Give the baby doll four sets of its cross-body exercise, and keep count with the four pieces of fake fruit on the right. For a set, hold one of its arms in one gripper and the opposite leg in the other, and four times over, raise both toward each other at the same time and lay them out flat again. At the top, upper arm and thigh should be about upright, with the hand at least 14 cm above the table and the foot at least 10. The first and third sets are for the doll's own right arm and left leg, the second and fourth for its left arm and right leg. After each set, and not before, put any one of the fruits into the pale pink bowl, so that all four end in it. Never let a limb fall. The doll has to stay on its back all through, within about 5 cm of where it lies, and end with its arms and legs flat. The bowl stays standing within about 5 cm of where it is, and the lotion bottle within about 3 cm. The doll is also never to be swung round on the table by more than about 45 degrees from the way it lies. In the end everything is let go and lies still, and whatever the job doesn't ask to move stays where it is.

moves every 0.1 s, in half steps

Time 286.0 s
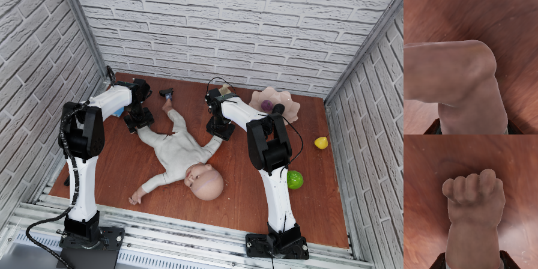C556 R521705385502599512587504451042 L438703391501600503584497554050

R505502502 L514520487490504493500
R505500502 L514518487490504493500
R504500500 L512512488493504494500
R506500499 L510504489494502496500
R506502499 L507498492
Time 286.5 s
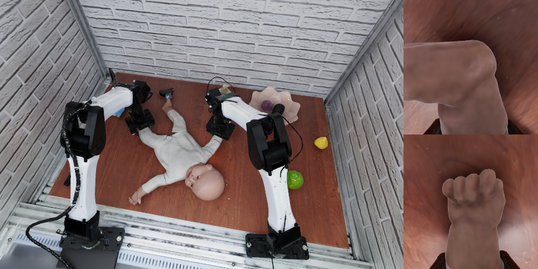C556 R521705385501599512588504453042 L439706391503600501586497552050

R506502499 L506498493
R506502499 L506498493
R506502499 L505498496
R504502498 L504498498
R504502498
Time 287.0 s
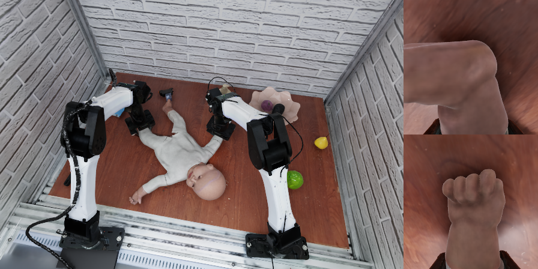C556 R521705385501599511588504453042 L439706389504600499586497552050

hold
hold
hold
hold
hold
